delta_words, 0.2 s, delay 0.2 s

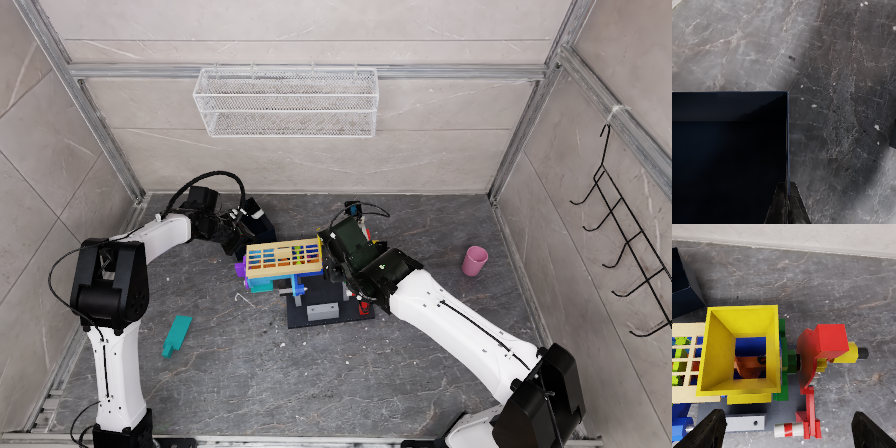R 34 634 453, -4 68 73, 100 -2 7, 80. L -230 806 626, 59 73 35, 53 -2 -85, 2. Camera 873, 0 76 65, 100 0 0

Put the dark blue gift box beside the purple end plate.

R right 55 down 2 away 12 tipaway 6 cw 5 tipright 1 open 1 L left 27 up 37 near 37 tipaway 1 cw 2 tipright 1 close 2
